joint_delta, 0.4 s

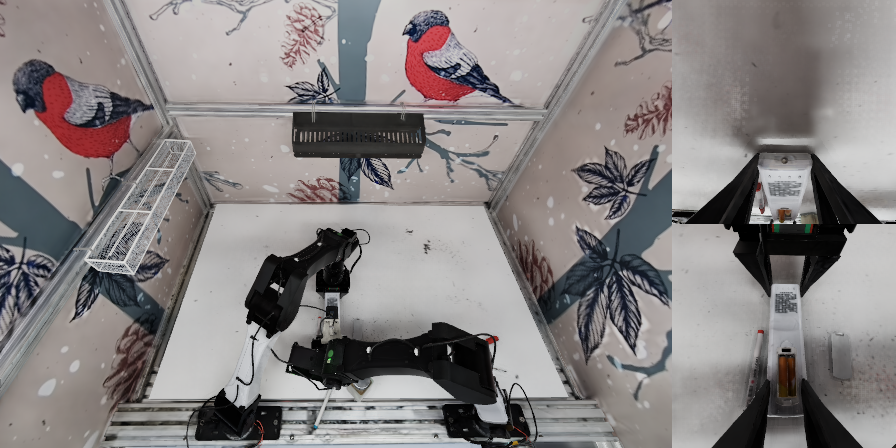R joints 78 120 82 -41 42 75, 192 80 40, 66 -1 -75, -1 -100 0, 29. L joints -32 130 103 -68 4 -32, 339 77 15, -14 2 -99, 0 -100 -2, 49. Camera -99 85 884, 64 -2 -76, -1 -100 2

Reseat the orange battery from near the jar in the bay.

R500505497514497498501 L495505496539502501457
